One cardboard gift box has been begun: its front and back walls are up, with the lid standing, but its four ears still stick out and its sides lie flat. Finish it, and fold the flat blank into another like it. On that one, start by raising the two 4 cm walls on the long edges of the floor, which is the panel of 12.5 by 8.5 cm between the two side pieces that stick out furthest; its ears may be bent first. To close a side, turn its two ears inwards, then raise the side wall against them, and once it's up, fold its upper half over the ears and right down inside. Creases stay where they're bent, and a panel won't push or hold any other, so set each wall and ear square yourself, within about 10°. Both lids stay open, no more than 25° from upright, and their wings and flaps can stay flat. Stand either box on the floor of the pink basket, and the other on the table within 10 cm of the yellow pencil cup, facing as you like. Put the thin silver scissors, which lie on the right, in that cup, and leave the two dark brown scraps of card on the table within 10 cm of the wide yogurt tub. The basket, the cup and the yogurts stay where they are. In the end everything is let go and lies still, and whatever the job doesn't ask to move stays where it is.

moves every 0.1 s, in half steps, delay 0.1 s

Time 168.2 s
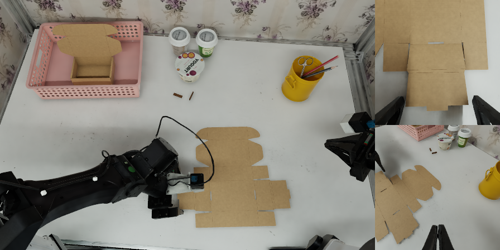C564 R582668321438557553565501576000 L496705299552585497498497400087

hold
hold
hold
hold
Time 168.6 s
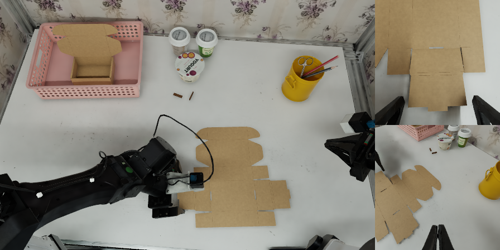C564 R582668321438557553565501576000 L497704299555584497498498400087

hold
L502506502499498510500
L508508503500496518500
L508508503500496520500
L513510506501494524500
L507516507500492530500
L503518508499492528500
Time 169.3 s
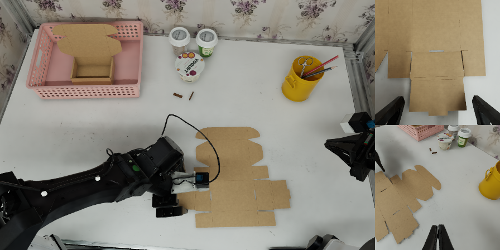C564 R582668321438557553565501576000 L499704299550587497498498400087

L497516506501494522500
L490516503500494516500
L490514503500496514495
L495510505501496510495
